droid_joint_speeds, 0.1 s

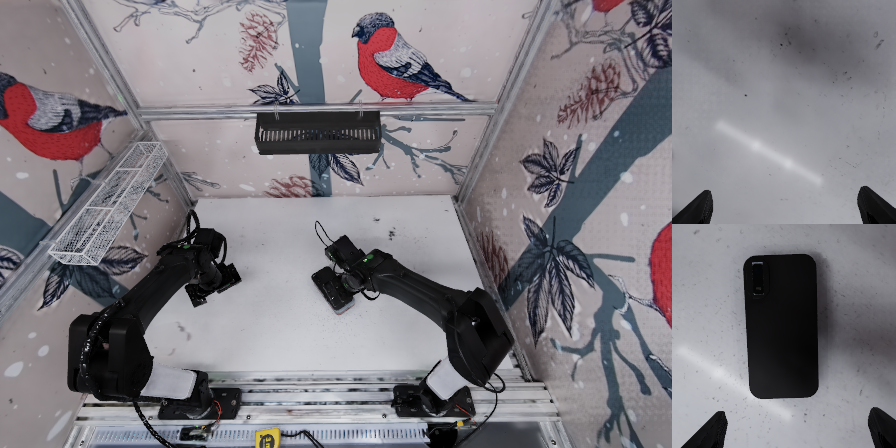R joints 41 89 66 -44 4 6, 275 -78 117, 31 21 -93, 56 -83 0, 92. L joints -4 83 60 -58 -4 -39, 273 293 105, 15 8 -99, 57 -82 3, 92. Camera -127 -60 883, 64 1 -76, -1 -100 -1

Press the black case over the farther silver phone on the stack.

done
